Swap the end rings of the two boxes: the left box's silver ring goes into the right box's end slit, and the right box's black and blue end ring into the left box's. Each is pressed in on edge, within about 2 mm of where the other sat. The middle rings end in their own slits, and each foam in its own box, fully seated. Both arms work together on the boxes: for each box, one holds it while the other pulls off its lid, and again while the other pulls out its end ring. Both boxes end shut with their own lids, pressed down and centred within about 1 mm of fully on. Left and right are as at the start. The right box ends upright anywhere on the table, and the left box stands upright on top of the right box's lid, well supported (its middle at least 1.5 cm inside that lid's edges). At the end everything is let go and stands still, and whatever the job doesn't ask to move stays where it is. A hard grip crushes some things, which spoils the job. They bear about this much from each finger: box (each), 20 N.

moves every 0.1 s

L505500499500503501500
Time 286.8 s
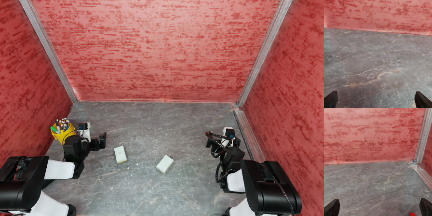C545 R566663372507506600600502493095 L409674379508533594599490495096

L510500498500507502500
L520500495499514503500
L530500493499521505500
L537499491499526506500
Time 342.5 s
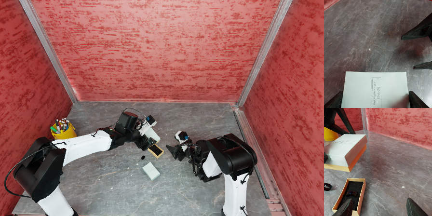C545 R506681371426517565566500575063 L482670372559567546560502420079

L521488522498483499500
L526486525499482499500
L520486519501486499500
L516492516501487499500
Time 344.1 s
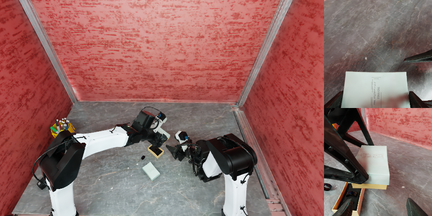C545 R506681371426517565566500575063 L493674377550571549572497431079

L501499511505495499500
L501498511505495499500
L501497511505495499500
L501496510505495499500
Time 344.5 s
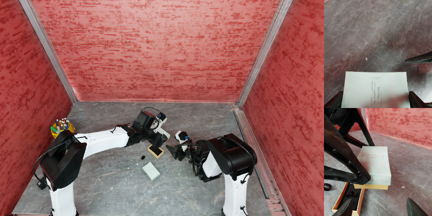C545 R506681371426517565566500575063 L494674378550570551573497432079

L500497509504496499500
L500498506503497499500
L499499504
hold
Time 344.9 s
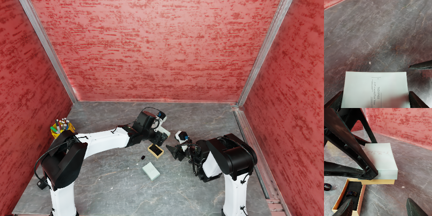C545 R506681371426517565566500575063 L494673380549568555575499434079

hold
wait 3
R494500504501500501500
R489500508
R488501508502500501500
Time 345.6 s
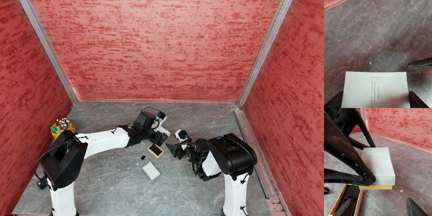C545 R506679373426515566566498575063 L494673380549568555575499434079

R488506507
R488510503
R488509504
R490508504499500501500
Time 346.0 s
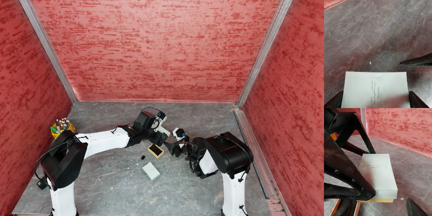C545 R502678376426512566566496575063 L494673380549568555575499434079

R491510504
R491512503497500500500
R491509502497500500500
R492508501497500500500
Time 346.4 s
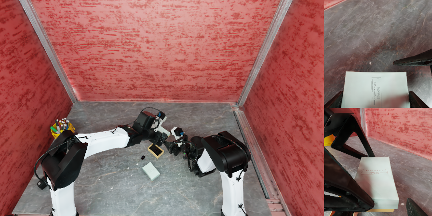C545 R501678377426512566566496575063 L494673380549568555575499434079

R493511500496500500500
R495513499495500500500
R495512499495500500500
R496512498496500500500
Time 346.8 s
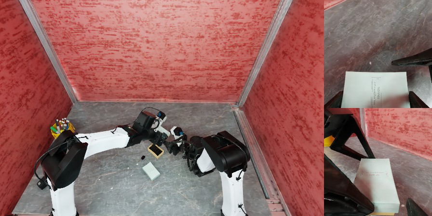C545 R500678378426512566567496575063 L494673380549568555575499434079

R496512498496500500500
R496511498496500500500
R496511498496500500500
R497509498497499500500
R498506499
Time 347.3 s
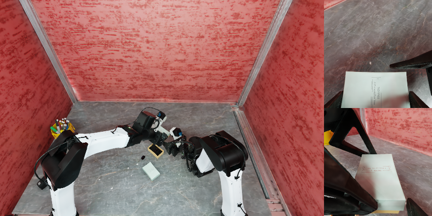C545 R500681377426514566566499575063 L494673380549568555575499434079

R500503499
hold
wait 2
R500500499500500500495
R500500499500500500495
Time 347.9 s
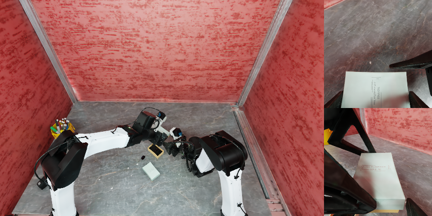C545 R500681377426514566567499575060 L494673380548568555575499434079

R500500500500500500494
R500500499500500500494
R500500499500500500494
R500500500500500500494
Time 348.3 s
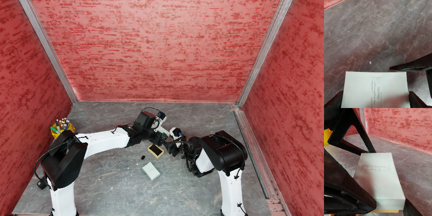C545 R499681377426514566566499575052 L494673380548568555575499434079

R500500499500500500494
R500500499500500500494
R501500500500500500494
R501500501500501500495
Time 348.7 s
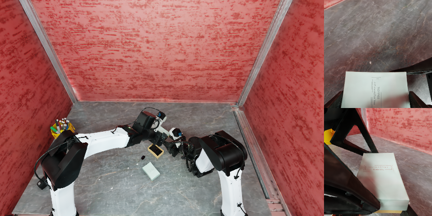C545 R499681377425514565566499575046 L494673380548568555575499434079

R502500501
R502500501
R502500501
R502500501 L500496500
R502500501 L500492500501500499500
L500489500
L500486500502500498500
L500483500503500498500
L500480500503500498500
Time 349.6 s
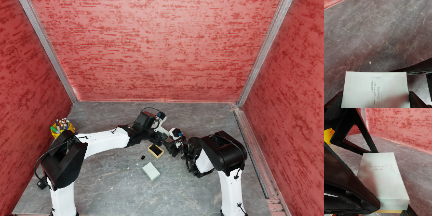C545 R499681377426514565566499575045 L494673380549568555575499434079

L500477499504500497500
L500478500504500497500
L500477500504500497500
L500475500504500497500
L500476500504500497500
L500476500504500497500
L500476500504500497500
L500476500504500497500
L500476500504500497500
L500478500503500497500
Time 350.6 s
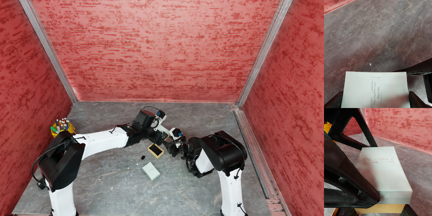C545 R499681377426514566567499574045 L494670380550566556575499434079

L500486500
R498500498 L501496500
R497500497 L501502501
R497500498 L501502501
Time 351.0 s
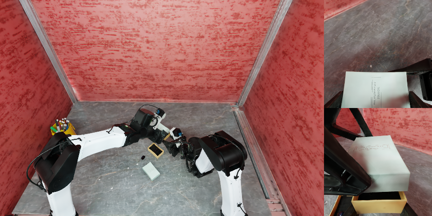C545 R500681378427514567568499574045 L493667380550565557575499434079

R498500498 L502502501
R499500498 L502501502
R498500498 L502501502
R498500498 L502501502
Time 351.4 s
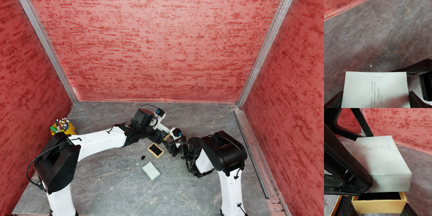C545 R499681377427514566567499574045 L493667380550565557575499434079

L501501502
L501502501
L501503501
L501503501
L501503501
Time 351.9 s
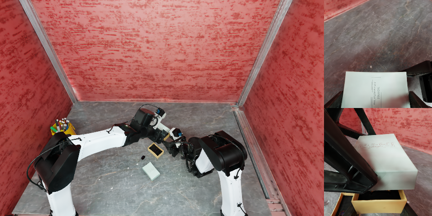C545 R499681377426514566567499575045 L494667380551565557575499434079

L500503501
hold
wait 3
L490500498500498500500
L480499497500496500500
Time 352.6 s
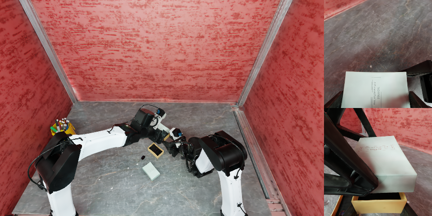C545 R499681377426514566567499575045 L493668380550565557575499434079

L467499493499494501500
L455496490499491501500
L448488491500490500500
L460486493501491499500
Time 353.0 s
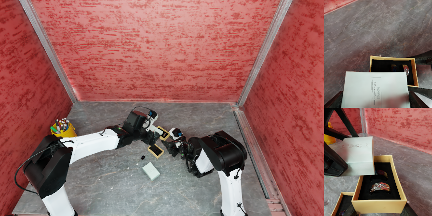C545 R499681377426514566567499575045 L482668378546567559580499439079

L460490492500492500500
L458497489499491501500
L450501486498490501500
L458499488498491501500
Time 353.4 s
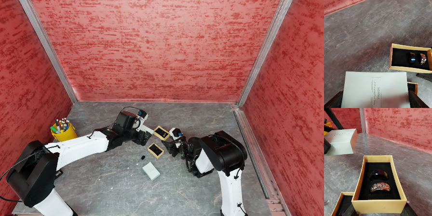C545 R499681377426514566567499575045 L471667377541567562584499446079

L462506489498492501500
L464517489498493501500
L459528487498492501500
L469519491499494500500
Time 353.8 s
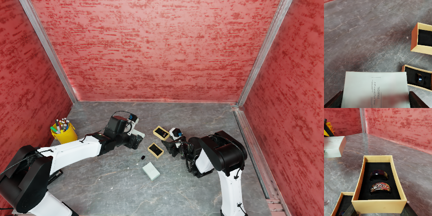C545 R499681377426514566567499575045 L458676374533572561589499454079

L483518495502497499500
L494519499505499498500
L494530499504499498500
L494529498
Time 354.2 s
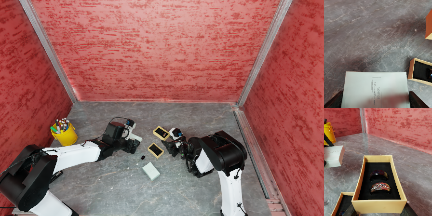C545 R499681377426514566567499575045 L457682373533570563589499454079

L495528500
L496522501503500498500
L496521501503500498500
L495519498
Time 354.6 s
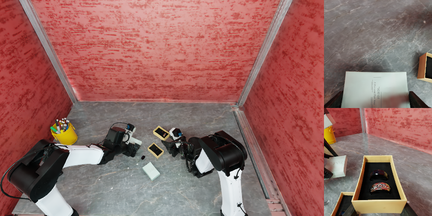C545 R499681377426514566567499575045 L456690374533569564589499455079

L497515498
L498512498
L497513497
L496514495
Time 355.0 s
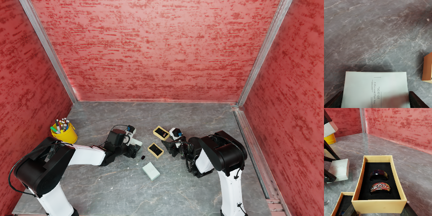C545 R499681377426514566567499575045 L456693375534568565589499455079

L496514494
L496513495
L496512494
L495511494
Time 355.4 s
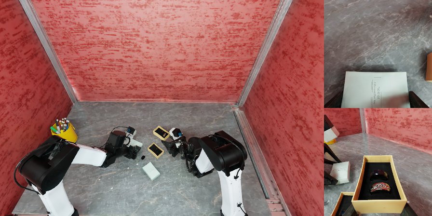C545 R499681377426514566567499575045 L456695375534568565589499455079

L495510494
L495508494
L496508493
L495507493
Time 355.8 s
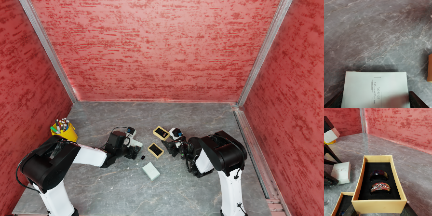C545 R499681377426514566567499575045 L456696375534567566589499455079

L495507492
L495508492
L495508492
L496506494
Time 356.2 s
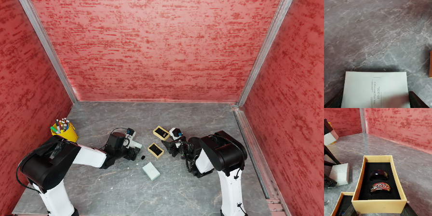C545 R499681377426514566567499575045 L455697374534568565589499455079

L498502497
hold
hold
hold
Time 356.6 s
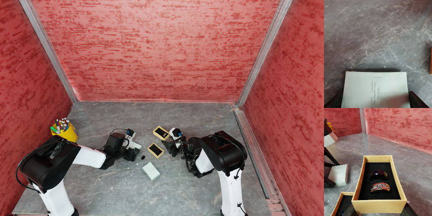C545 R499681377426514566567499575045 L455698373534569565589499455079

hold
L500499500500500500515
L500499500500499500515
L500499500500499500509
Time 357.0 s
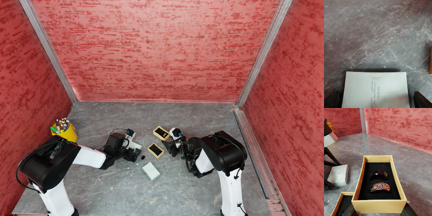C545 R499681377426514566567499575045 L455698373534568565589499455093

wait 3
L501489502503500499500
L503478504505500498500
L504455506508500496500
L504434508510500495500
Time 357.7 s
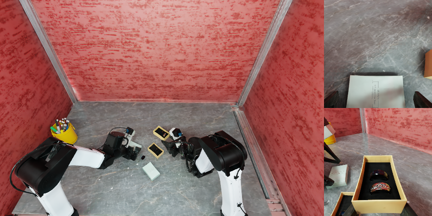C545 R499681377426514566567499575045 L455691374535565568589499455093

L503422506507500497495
L503419505504500498495
L508424503500501501494
L512434498496503503494
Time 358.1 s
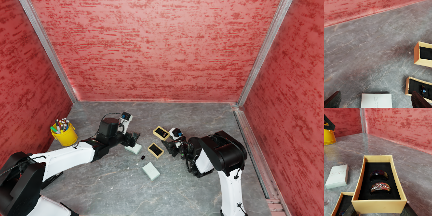C545 R499681377426514566567499575045 L457663378539555574589499454086

L524462496492505504494
L534484494491507506494
L540501494490509506494
L529511497491506506494
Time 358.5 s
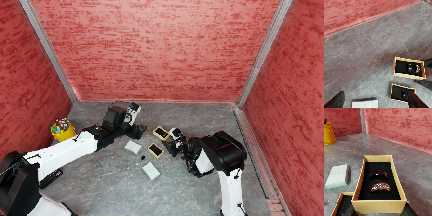C545 R499681377426514566567499575045 L469654378543559568585499447077

L529511500493505506494
L533505501495506504494
L544500504496508503494
L536498504497506503494
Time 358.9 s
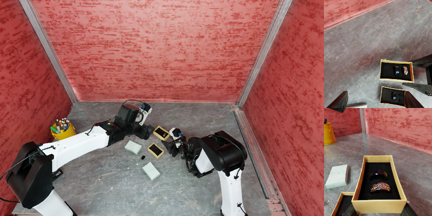C545 R499681377426514566567499575045 L480656378546564562581499441069

L534503504497506503494
L534508503497506503494
L537510503497507503494
L531516501497505503494
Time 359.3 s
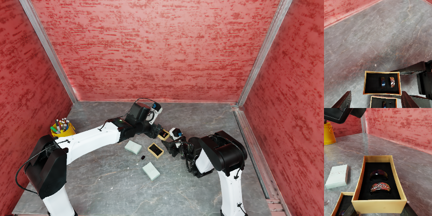C545 R499681377426514566567499575045 L490658379549566557577499436060

L522517500498504502494
L515517500499502502494
L511510502500501501494
L511509502501501500494
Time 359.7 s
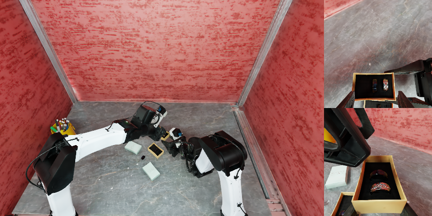C545 R499681377426514566567499575045 L494663378548568554575499434051

L510508503501500500494
L509510503501500500494
L508512502501500500494
L508513502500500500494
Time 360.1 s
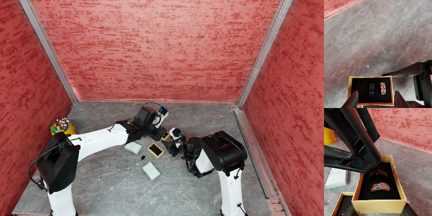C545 R499681377426514566567499575045 L496664379550567555575499434043

L507514501500499501494
L506514501500499501494
L505514500500499501494
L504512501499499501494
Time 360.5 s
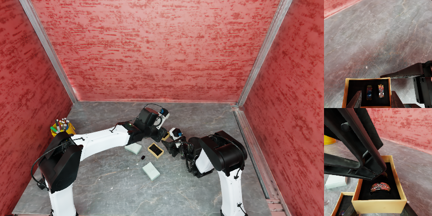C545 R499681377426514566567499575045 L497666379550567555575499433034

L503511501499499501494
L503510501499499501494
L503508501499499501494
L503507501500499500494
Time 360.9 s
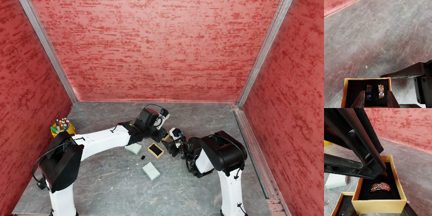C545 R499681377426514566567499575045 L497667379549567555575499434024

L503507501500499500494
L502507501500499500494
L501505500499499501494
L500503500499500501494
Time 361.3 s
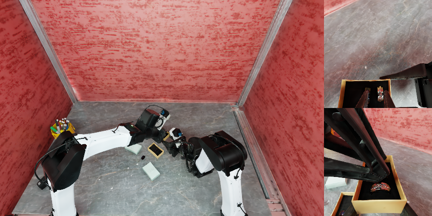C545 R499681377426514566567499575045 L498668379549567555575499434017

L499501500500500501494
L499499500500500500495
L499499500
hold
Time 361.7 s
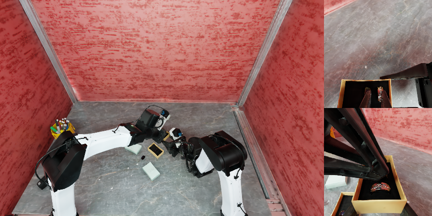C545 R499681377426514566567499575045 L498669379549568555575500434011

hold
L502501500
L504503500
L504503500
L506504501
L507504502
L507502502
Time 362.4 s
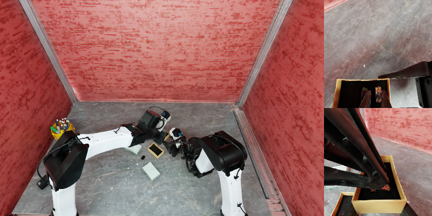C545 R499681377426514566567499575045 L499672378548569554575500434011

L506500503
L505496504
L505494504
L504495504
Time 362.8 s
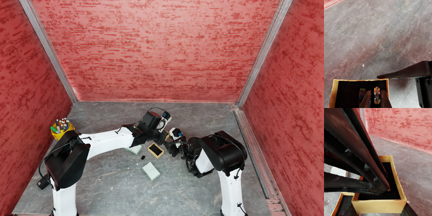C545 R499681377426514566567499575045 L499672378548569554575500434011

L504495504
L504495503
L504494503
L503494502
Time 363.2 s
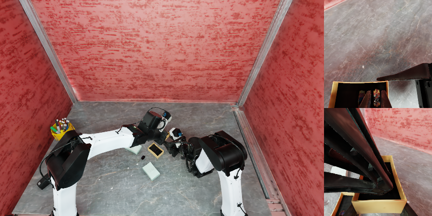C545 R499681377426514566567499575045 L500671379548568555575500434011

L502496502
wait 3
L499502500
L500504500
L500507500
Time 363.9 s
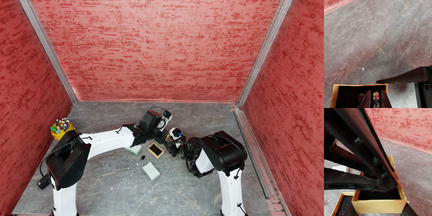C545 R499681377426514566567499575045 L500671379549567555575499434011

L499509499
L499510499
L498510498
L497511497
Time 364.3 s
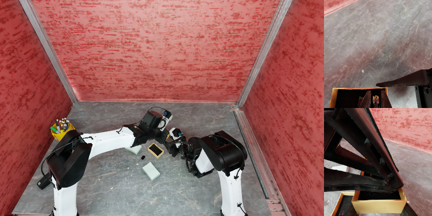C545 R499681377426514566567499575045 L501671380550566556575499434011

L496511497
L496511496
L496512496498500502500
L496512496498500502500
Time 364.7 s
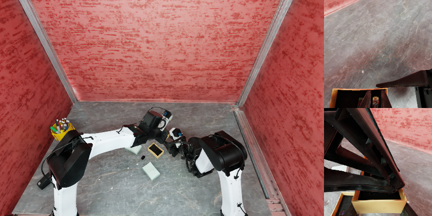C545 R499681377426514566567499575045 L501671380550566556575499434011

L496511496498500502500
L497508497
L498503498
hold
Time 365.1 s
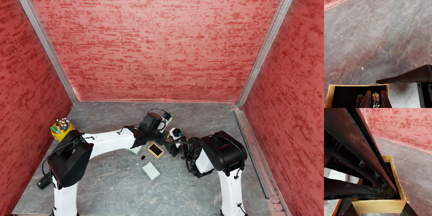C545 R499681377426514566567499575045 L500673379549567555575499434011

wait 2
L499500499500500500495
L499500499500500500495
L499500499500500500495
L499500499499500501495
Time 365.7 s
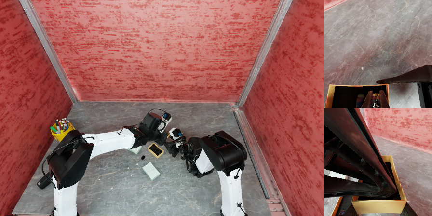C545 R499681377426514566567499575045 L500673379549567556575500434007

L499500499499500501495
L500496500500500500507
L501493501
L500488501501500499500
